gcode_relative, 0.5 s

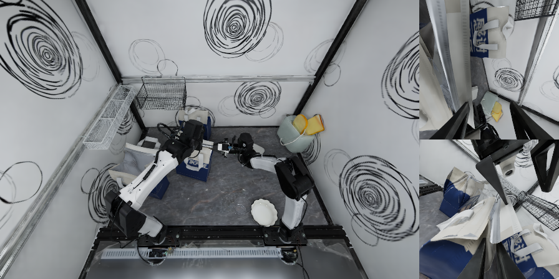R 377 51 242, 10 100 -1, 82 -7 57, 17. L 391 108 331, 82 -18 -54, 52 -14 84, 62. Camera -121 60 900, 64 0 -77, -1 -100 0

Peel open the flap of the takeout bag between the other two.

T1 G91 G1 X2.5 Y-1.4 Z0.3 A0.2 B-0.1 C-0.6 S41.8
T2 G91 G1 X-8.3 Y7.0 Z4.6 A2.0 B14.4 C-3.3 S62.2
